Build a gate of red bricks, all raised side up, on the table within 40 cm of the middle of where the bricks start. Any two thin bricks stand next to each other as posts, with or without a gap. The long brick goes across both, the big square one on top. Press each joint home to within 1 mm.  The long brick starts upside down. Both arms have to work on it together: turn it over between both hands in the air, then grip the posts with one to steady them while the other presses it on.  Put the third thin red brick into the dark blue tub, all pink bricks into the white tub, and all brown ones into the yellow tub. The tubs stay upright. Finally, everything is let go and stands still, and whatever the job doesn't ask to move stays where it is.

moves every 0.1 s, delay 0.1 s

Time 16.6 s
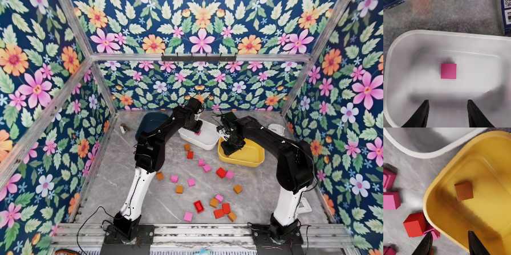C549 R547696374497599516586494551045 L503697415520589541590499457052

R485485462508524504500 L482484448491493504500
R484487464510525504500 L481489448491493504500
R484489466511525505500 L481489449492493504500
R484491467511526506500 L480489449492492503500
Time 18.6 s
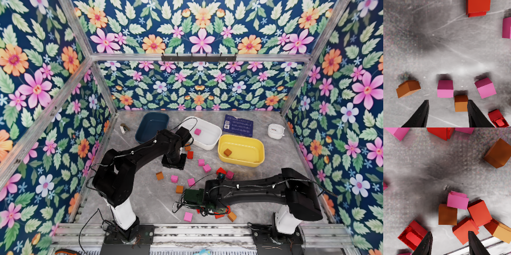C549 R526704317516593533592498462045 L481700354502600506598499481052

R500503501504503501500 L491501477496497502500
R502503503504502500500 L491504480497498502500
R503504504504501500500 L492506481497498502500
R502503504504500499500 L493505484498498502500
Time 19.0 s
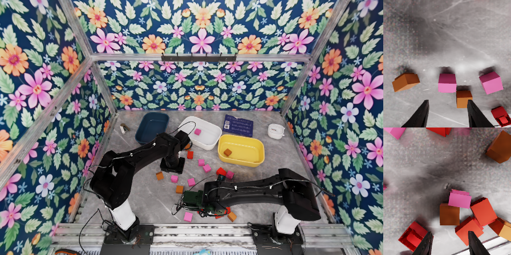C549 R525706316515593534591500459045 L479703350501600502599500483052

R502502504504500499500 L495501487
R501499504503500500500 L495501488
R502498503503500500500 L495503489
R503497503503500499500 L494504489
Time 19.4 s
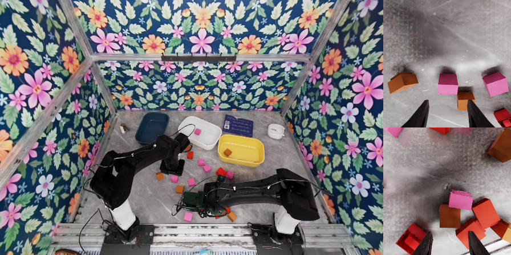C549 R525708316515593534591500459045 L479705349500600502599500484052

R503497503503500499500 L495502489
R503497503503500499500 L495500489
R503497503 L495499489
R503497502 L494498489
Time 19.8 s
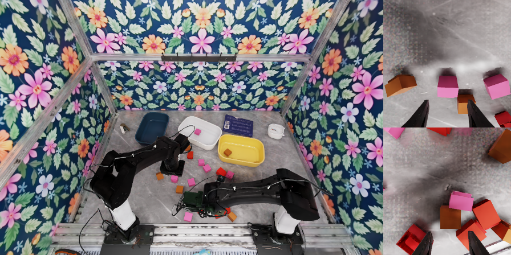C549 R525707317515592535591500459045 L479706349501600503599500484052

R503498501 L494499488
R502498500 L494497489
R502498499 L495496492
R501498499 L497497495
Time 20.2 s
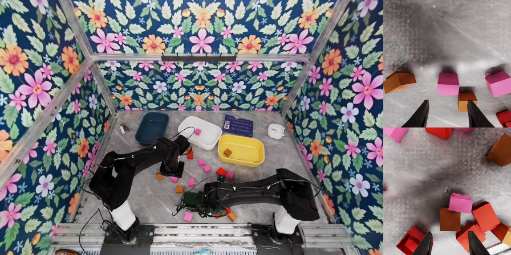C549 R525707317516592537591500459045 L478706347500600502599500484052

L498499497
L498501498
hold
hold
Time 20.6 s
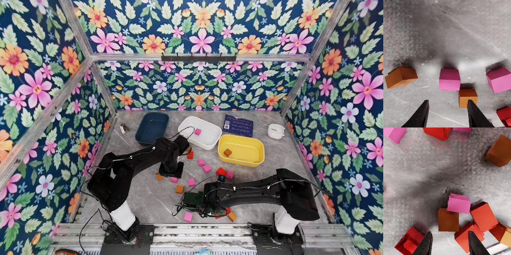C549 R526707317517592537591500459045 L478706346500600501599500485052

hold
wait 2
R500512503 L502500506500503500517
R501525506 L503499511500505500517
R501532507 L503504511500505500509
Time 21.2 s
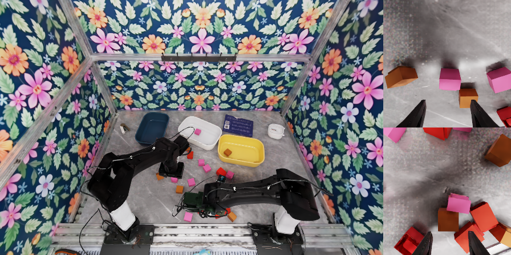C549 R526707317517592537591500459045 L478706346500600501599501485060

R498533509 L504508510500504500500
R495525508 L503509507
R495518507 L503507507
R500515504 L502505506
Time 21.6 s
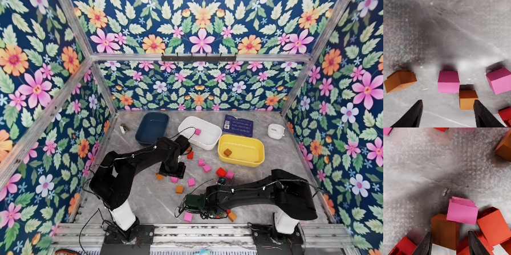C549 R526714318514592538591502460045 L478706346499600500598501481068

R500511504 L501505505
R500510504 L501505505
R501510503 L501504505
R501508502 L501514504
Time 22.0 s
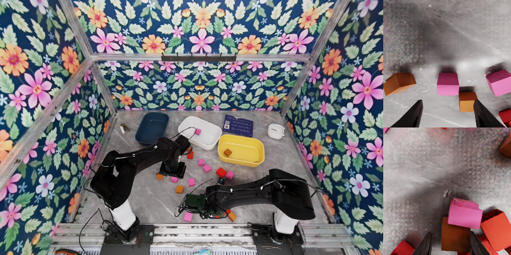C549 R526716319515592538591502460045 L478707347499600500598501480068

R501505501 L501522503
R500502500500500500460 L501527501
R500500499500500500460 L500527500
R500500499500500500471 L501516502
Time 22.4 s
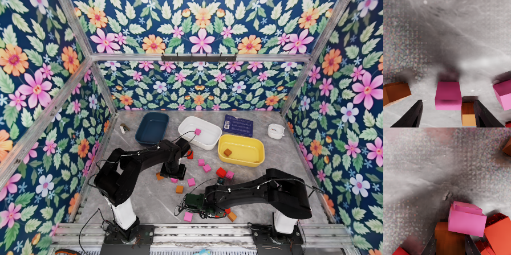C549 R526717319515592537592501460031 L478713347499600500598501480068

R500500499500500500471 L502507503
R501485499500500500471 L501502502
R501470499
R501468500
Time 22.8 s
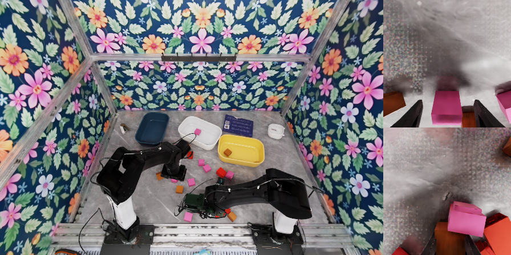C549 R526717319516591537592501460031 L479716348500600501598500480068

R498456501500500503490 L498501498
R500450502499500503490
R502447501498499503490
R508448508496499503490 L500499500500500500484
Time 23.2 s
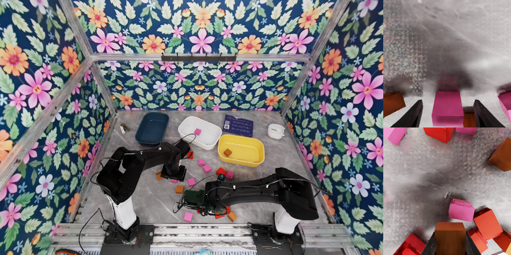C549 R526707320516591537592501460031 L479717348500600501598501480068

R515452514495499503490 L500499500500500500484
R517458516495498502490 L500499500500500500491
R519467521495497503490 L500499500500500500460
R520475525495496503490 L500499500500500500460
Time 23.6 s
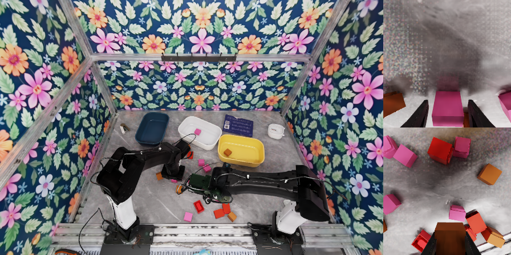C549 R529696325514593535591502458031 L479717348500600500598501480053

R521481528495496504490 L500499500500500500467
R520485530495495505490 L500499500500500500471
R518488530496494505490 L500499500500500500471
R515490530497493506490 L500499500500500500471
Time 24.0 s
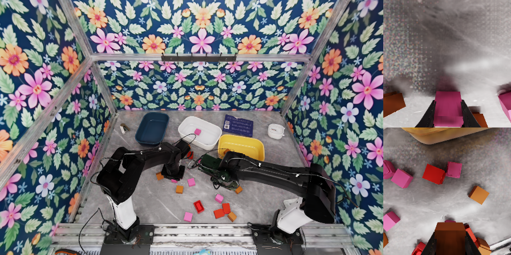C549 R538692336514595529590500457031 L479717348500600500598501480031

R514491532497493507490 L500488501
R513491533498493507490 L501478503501500500490
R512490533498493508490 L502469505
R510489535499493508490 L506466518505501498490
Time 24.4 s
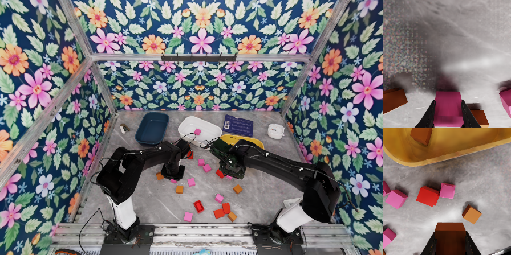C549 R547692346513596524591498458031 L478715348499600499598501480031

R509488539500493508490 L508466528507502497490
R507489540500493508490 L508471533508503497490
R508492541499493507490 L508476537508503498490
R509492541499493507490 L509483538507504499490
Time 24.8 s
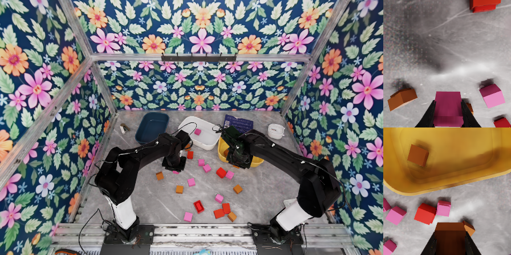C549 R555692357510597520591500459031 L481705356503600506598498479031

R508492540500494507490 L509489538507504500490
R509494540500494508490 L509491540507504500490
R510497541500494508490 L510489542508504500490
R510498540500494507490 L510488543509504499490
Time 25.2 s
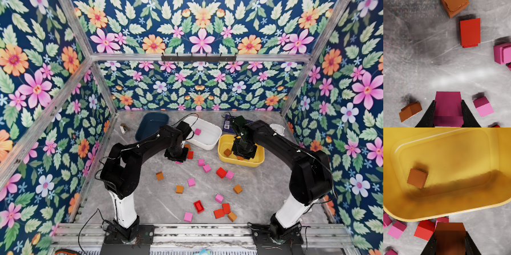C549 R561692369506598516592501460031 L484701367505599513597498476031

R506510534500494507490 L511488544509504499490
R501520528500494507490 L511489544509504499490
R498524522500495507490 L511490543509504499490
R495528518501496507490 L511490543509504499490
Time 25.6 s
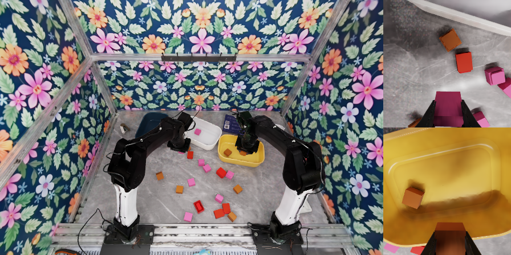C549 R566698377503599512593502462031 L487697380508598520596498473031

R493531514502497506490 L512489545510504498490
R492530510503497506490 L512489545510504498490
R492525510504498505490 L512490546510504498490
R493518511504499505490 L513492547510504498490
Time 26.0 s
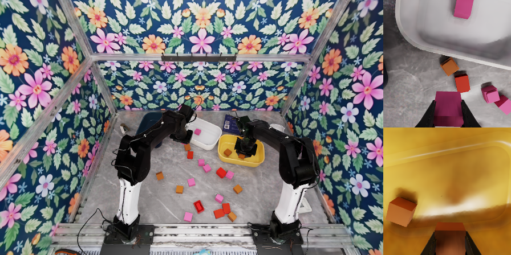C549 R567709378501600509593503464031 L490694392511596527595498470031

R493513512505499505490 L513493545510504498490
R493507511504499504490 L514498546510504497490
R494503509503499504490 L514502547511504497490
R494499508503500504490 L515503547511504497490
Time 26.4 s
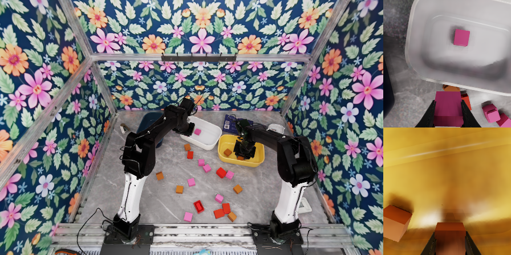C549 R567714379500599510593504465031 L493693403513593534594498467031

R494498507503500504490 L515511546511504496490
R495498506503500503490 L516516545511504496490
R495498505502500503490 L515518542511504496490
R496498504501500503490 L514520536510504496490
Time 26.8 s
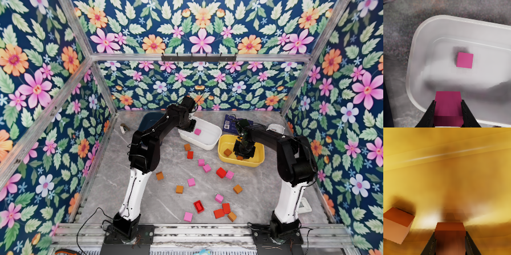C549 R566714380499599512594506465031 L495698416516590540593500464031

R497498503 L513518529510503496490
R498498502 L512514524509503496490
R499498502 L511513520508502496490
R499498502 L509516517506502497490
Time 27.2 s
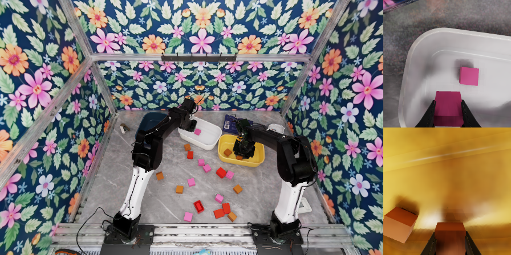C549 R565714380496599512593508465031 L497703422518587545593501462031

R499498502 L507519513504501497490
R500498502 L506519510503501498490
R500499502 L506517508502501498490
R500498502 L506516508502501498490
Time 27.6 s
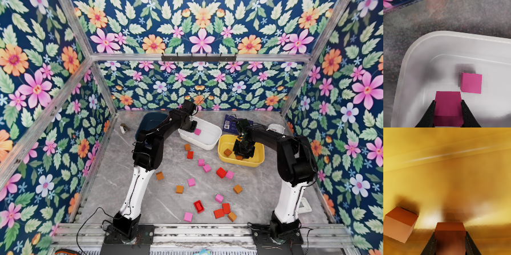C549 R565714380496599512593508465031 L498706424519586547592501462031

R500499502 L506516508502501498490
R500499502 L506514507502501498490
L505513506502501498490
L505510506502501498490
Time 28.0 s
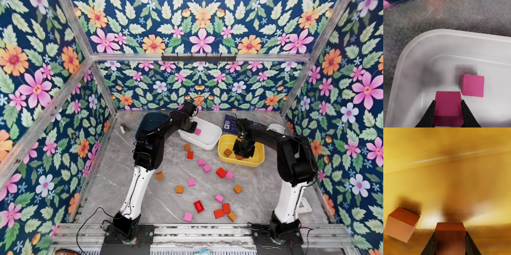C549 R565714381496599513593508465031 L498708424519586547592501462031

L505509506502501498490
L505507506502501498490
L505507506502501498490
L504507505
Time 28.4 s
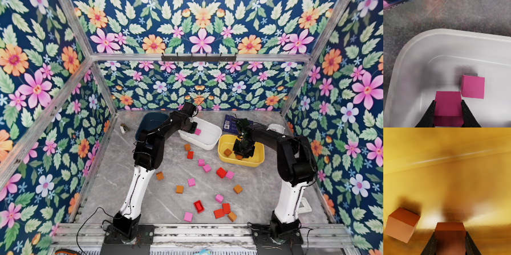C549 R565714381496599513593508465031 L498709425520586548592500461031

L502506503
L501503501
hold
L500498501
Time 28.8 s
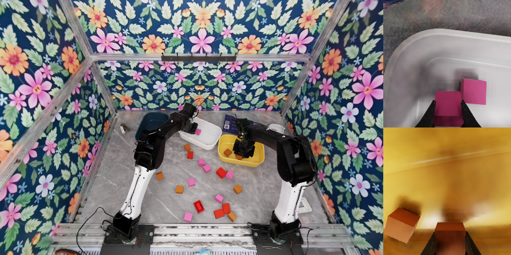C549 R565714381496599513593508465031 L499711426521585548592500461031

L501498500
L500498500
L500498500
L500498500
L500498500
L500498500
hold
L500498500
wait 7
R500500500500500500515 L500498500500500500515
R500500500500500500515 L500498500500500500515
R500490499500500500514 L500489500500500500514
